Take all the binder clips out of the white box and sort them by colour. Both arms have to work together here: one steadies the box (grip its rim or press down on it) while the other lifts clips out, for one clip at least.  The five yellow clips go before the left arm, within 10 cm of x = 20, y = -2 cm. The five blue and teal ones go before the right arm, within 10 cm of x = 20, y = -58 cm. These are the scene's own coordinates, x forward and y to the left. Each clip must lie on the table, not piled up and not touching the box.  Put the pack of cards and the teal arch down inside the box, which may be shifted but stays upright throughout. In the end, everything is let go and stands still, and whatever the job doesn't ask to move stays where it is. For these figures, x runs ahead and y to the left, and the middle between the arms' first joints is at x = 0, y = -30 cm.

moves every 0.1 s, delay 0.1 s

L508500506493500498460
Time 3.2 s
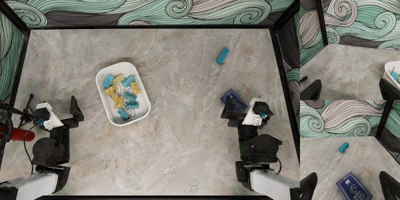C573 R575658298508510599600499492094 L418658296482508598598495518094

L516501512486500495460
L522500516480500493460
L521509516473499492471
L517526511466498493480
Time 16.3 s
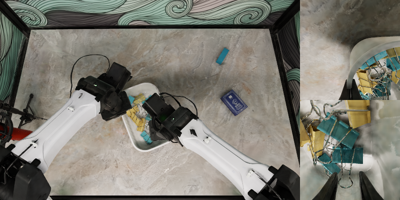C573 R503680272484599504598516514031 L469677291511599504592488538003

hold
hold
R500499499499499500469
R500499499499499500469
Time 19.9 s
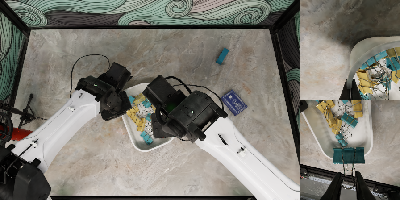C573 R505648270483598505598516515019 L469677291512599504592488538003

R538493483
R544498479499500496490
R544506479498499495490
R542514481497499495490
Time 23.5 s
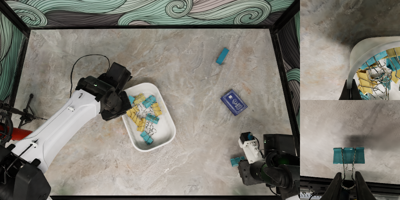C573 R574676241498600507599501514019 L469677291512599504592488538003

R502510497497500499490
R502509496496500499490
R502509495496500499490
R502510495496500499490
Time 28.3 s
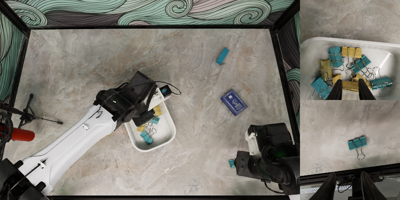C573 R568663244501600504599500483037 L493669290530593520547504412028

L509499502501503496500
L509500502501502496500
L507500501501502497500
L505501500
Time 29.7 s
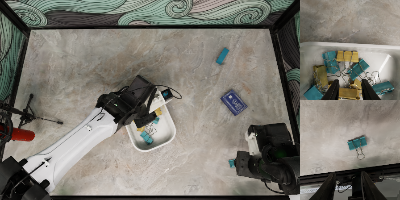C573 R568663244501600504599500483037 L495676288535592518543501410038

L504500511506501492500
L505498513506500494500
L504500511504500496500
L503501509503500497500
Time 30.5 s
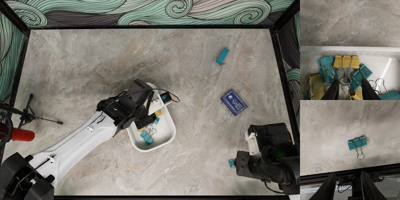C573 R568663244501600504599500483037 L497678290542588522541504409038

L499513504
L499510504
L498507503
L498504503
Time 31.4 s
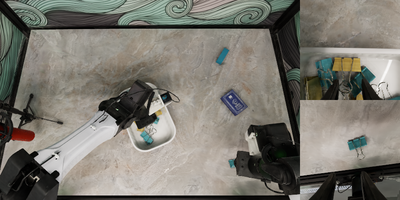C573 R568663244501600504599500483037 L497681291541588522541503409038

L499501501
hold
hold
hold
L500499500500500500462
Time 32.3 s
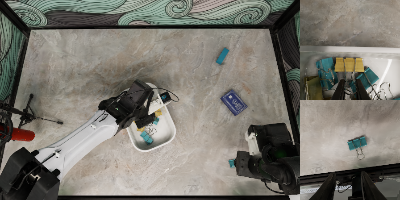C573 R568663244501600504599500483037 L497681291541589522541503409019

L502490495
L504481490
L504463490
L503445492
L505425495
L504415496503499498490
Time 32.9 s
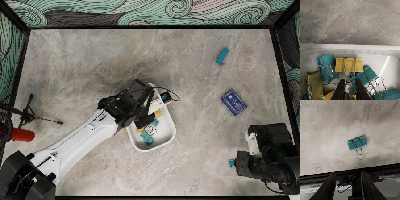C573 R568663244501600504599500483037 L497673290540589520541502409019

L501423494
L497437491
L495463488
L495480487
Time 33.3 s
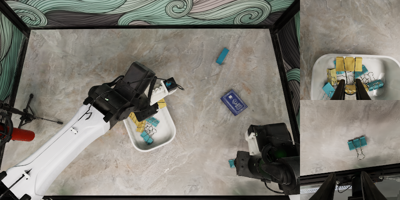C573 R568663244501600504599500483037 L499653292543588523542504409019

L496489488
L498488491
L501486494
L502486496
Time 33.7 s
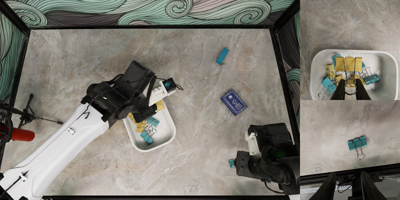C573 R568663244501600504599500483037 L497654290540590520542501409019

L502485497503500498490
L501486500504500498490
L500489502503499499490
L500495503
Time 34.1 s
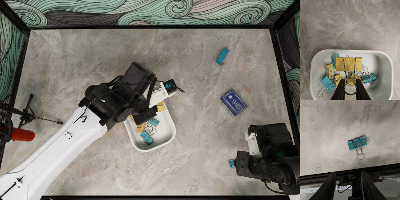C573 R568663244501600504599500483037 L498650288542588522542503409019

L500501502
L499505500
L499505500
L500505500
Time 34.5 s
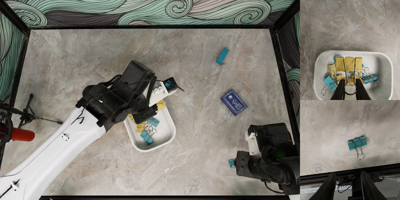C573 R568663244501600504599500483037 L498649289542588523542504410019

L500505499
L500505499
L500505499
L500505500
L499505500
L500505500
L500505500
L499504500
L500504500
L500504500
L500503500
L499502499
hold
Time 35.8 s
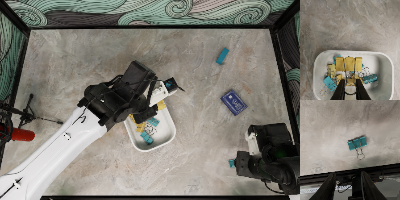C573 R568663244501600504599500483037 L498650289541588522542503409019

hold
L500498500
L500497501
L500497501
R488500509501497499500 L489492492500498499490
R476501519501493499500 L478486484500495500490
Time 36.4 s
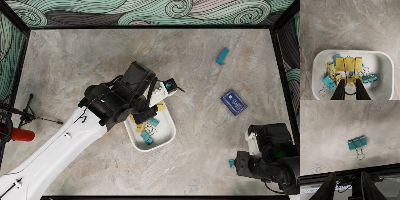C573 R567663244501600504599500483037 L497651289540589522542503409019

R478501518501494499500 L479485484500495499490
R475501523502496500500 L476479482502494498490
R473500525503498500500 L471481482503494498490
R466500529503496500500 L463487478501493499490
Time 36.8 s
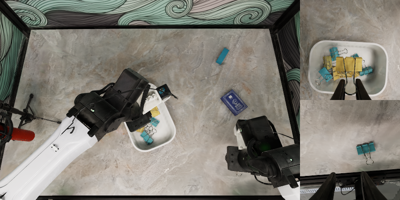C573 R559663249501600504600499493037 L491649281539590521545501411019

R463502532503496500500 L461490478501492499490
R464502532503496499500 L461492478502491499490
R464502532503496499500 L462496477501492500490
R463502532503495499500 L462500477501491500490
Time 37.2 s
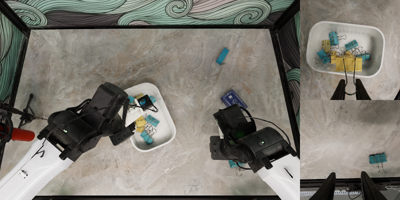C573 R548664258501600505600499501037 L479648272537590523551501414019

R463502531503495500500 L462503479501491500490
R468502527503495500500 L467505481501492500490
R468503526503494499500 L468506482501491499490
R467503527503493499500 L468509481501491499490
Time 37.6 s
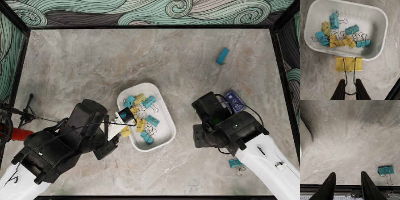C573 R537664267500600508600499508037 L468651265535590525558501418019

R471504522502494499500 L474508485501492500490
R470505523502493499500 L474509486502492500490
R469504524502491498500 L473511486502491500490
R465504526502489498500 L468516483501489500490
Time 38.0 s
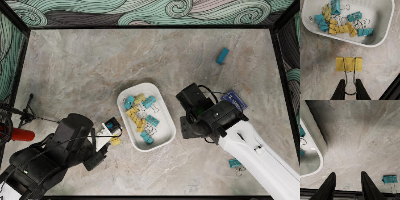C573 R528664275500599510599499514037 L459656258532591527564500423019

R465506525502487498500 L469514483501489500490
R469507522501487497500 L472513485501489500490
R471506521501487497500 L474514485500489500490
R472506519501486497500 L475516485500489500490
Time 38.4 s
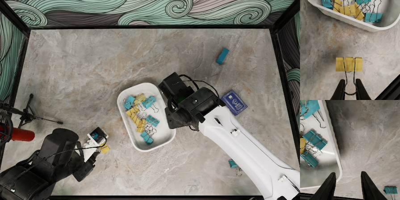C573 R517665284498599513597499526037 L450661252529591530571500430019

R474507516501486497500 L476517486499489501490
R476508514501486496500 L479518488499489501490
R478509513500486496500 L481518490499488501490
R479509512500486496500 L484519491499488501490
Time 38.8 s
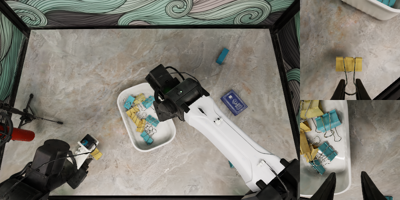C573 R509665290497599516593497537037 L444668247526592531578499437019

R480509512500486496500 L486518494500488501490
R481509510500486496500 L489517498501490501490
R482510508500486496500 L491515501502491500490
R487510504499489496500 L493510504502493500490
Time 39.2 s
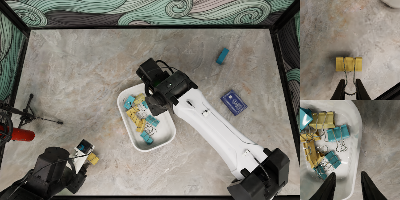C573 R503665295495598518588496548037 L440674244522592531583498444019

R489510502499489496500 L495508505503495500490
R490510502499490496500 L496507505503497500490
R490510503500490496500 L497508504503498500490
R491511502499492497500 L497505504503498500490
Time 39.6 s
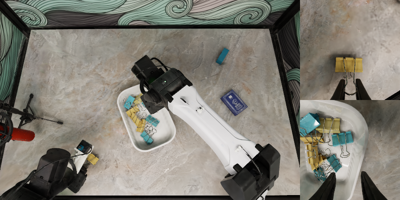C573 R500665297495598518584494555037 L440678244522592531585498447019

R491511501499493497500 L498504505503498500490
R491511502499493497500 L498505505503498500490
R490510502499493497500 L498507505503498500490
R490511501499494497500 L497506504
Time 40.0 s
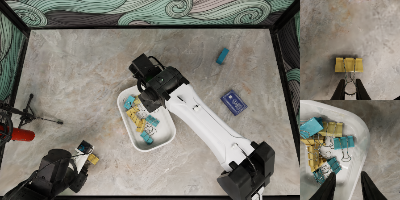C573 R498665299494598519581493559037 L439680244522592532585499447019

R493511499498495497500 L498503505
R495511497498496497500 L498500505
R496511497498497497500 L498499505
R496511497498498498500 L498499504
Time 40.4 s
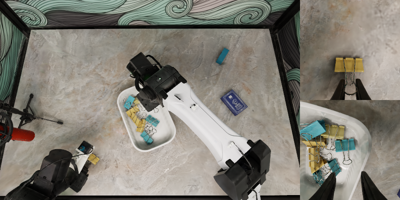C573 R497665299494598519579493561037 L439681244522592532585499447019

R496511497498498498500 L498499504
R496511497498498498500 L498499503
R496510498498498498500 L498499503
R498506498 L498499502
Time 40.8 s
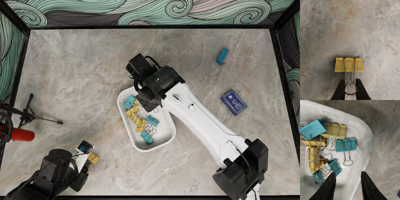C573 R496667299495598518578493562037 L439681244521592534585499447019

L499499502
hold
R501498500
R501498500
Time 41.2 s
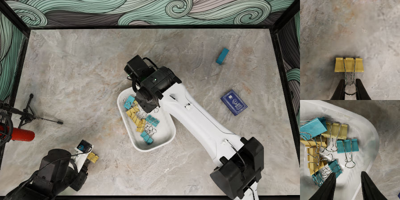C573 R496668298496598517578492563037 L439681245521592534586500448019

hold
R500498501
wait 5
R501503500 L500500499500501500518
R501507500500498499500 L500500499500501500518
R502511500499497498500 L500500499500501500516
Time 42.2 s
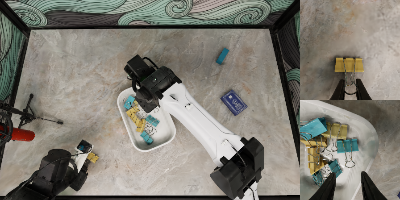C573 R496668299496598517577492563037 L439681245521591535586500448035

R502514500499495497500
R503517499498495497500 L499488498499503500500
R503520499498495497500 L498476497499505500500
R503522499498496497500 L499468497500513500500
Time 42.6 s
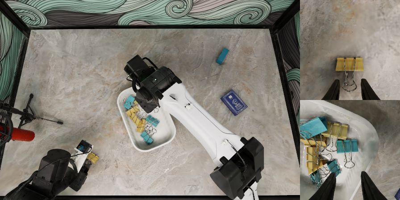C573 R496669299496598517574491566037 L438679245520592534585501448036

R502522500498497498500 L503465498500520499500
R502521501498498498500 L506470496498526499500
R502521501 L510475494497528499500
R502520500 L511483494497523499500
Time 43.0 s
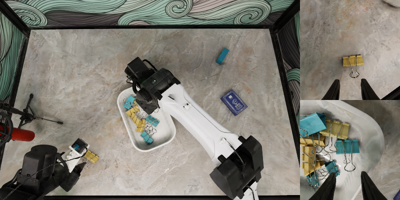C573 R496671299497599517572491569037 L437669246525592532575502434036

R502519500 L514487495498522498500
R502518500 L514489497498520498500
R502518500 L515488501498519498500
R502517499 L513489501499514497500
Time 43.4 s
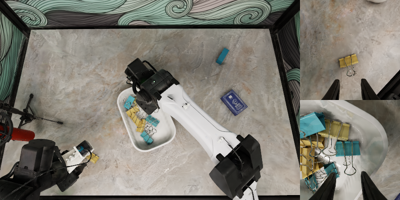C573 R496673299497599517572491569037 L440667246529592525562502421036

R502516499 L513490501500513497500
R502516500 L512491500500513497500
R502517500 L514490502500514497500
R502517499 L515489503500514496500
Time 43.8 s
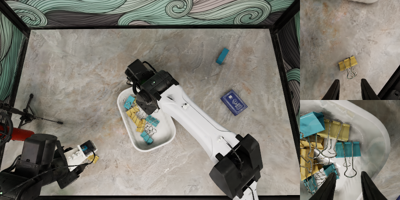C573 R496674299497599517572491569037 L441666247531593522554502416036

R502517499 L514491501499513497500
R503516498 L511492500499509497500
R503515499 L509493498499506497500
R503514498 L508492498500504496500
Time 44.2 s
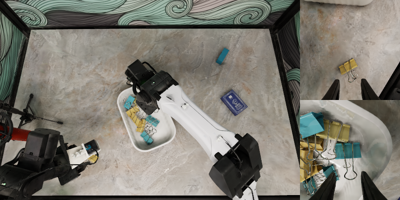C573 R496675299497599517572491569037 L443666248532593518547501412036

R503513499 L508492497499504496500
R502513499 L508493497499503496500
R502511499 L506494498499502497500
R501508499 L504497498
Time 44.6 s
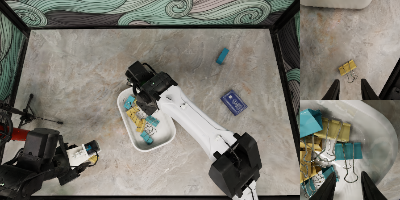C573 R497677298498599515572491569037 L444665248535592517545500411036

R500503499 L502499498
hold
hold
hold
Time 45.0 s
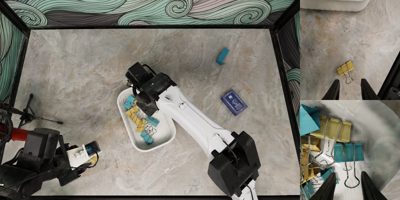C573 R497678298498599515572491569037 L445664247536592516544499410036

hold
R500499500500500501463
R500499500500500501463
R500499500500500501481
R500499500500500500481
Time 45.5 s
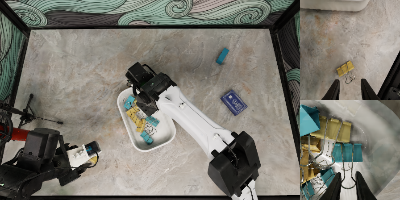C573 R497678298498599515572491569020 L445664247536592516544499410036

R500499500500500500481
R503492494
R505486489
R505471489
R504455491
R502436495
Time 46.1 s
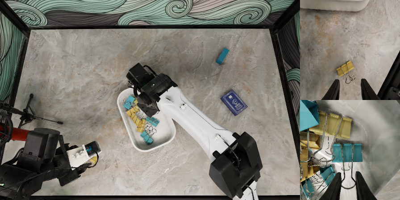C573 R498677296500599513571491569020 L445664247536592516544499410036

R500423498503501502490
R502428496505501504490
R506443491504501504490
R510459488502501502490
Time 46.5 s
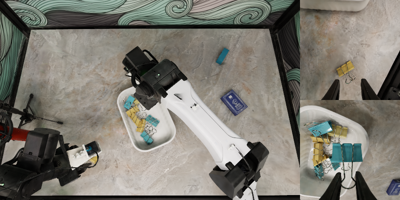C573 R496656299494598520572490569020 L445664247536592516544499410036

R507454490503501503490
R503455494505500504490
R502465495505500504490
R504481494
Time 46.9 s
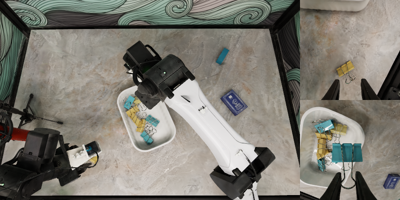C573 R497648298493597522572490569020 L445664247536592516544499410036

R504485494
R503484495
R502484495
R502484496502501502490
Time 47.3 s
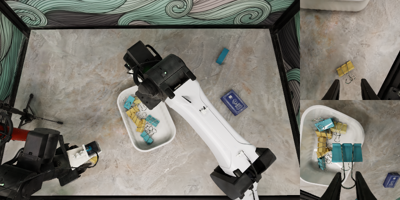C573 R497648297493598521572490569020 L445664247536592516544499410036

R502486498502501502490
R501492499
R499497501
R498499502
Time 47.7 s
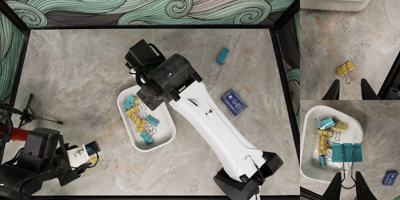C573 R498645296492597522572490568020 L445664248536592516544499410036

R498499502
R498500501
R499504501
R500505500
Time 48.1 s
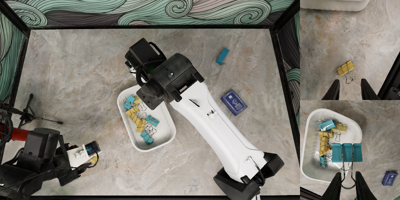C573 R498643297491597523573490568020 L445664248536592516544499410036

R500505500
R500505500
R500505500
R500505500
R500505500
R499504501
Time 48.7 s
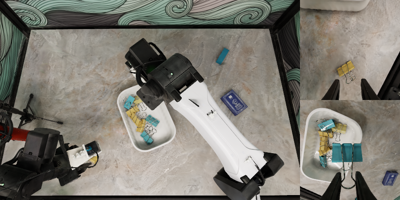C573 R498644296492597523573490568020 L445664248536592516544499410036

R499502501
R499501501
R499501501
R499501501
R512496495 L507500509500495500509
R525491489 L514500518500490500509
R524488489 L513500518500490500505
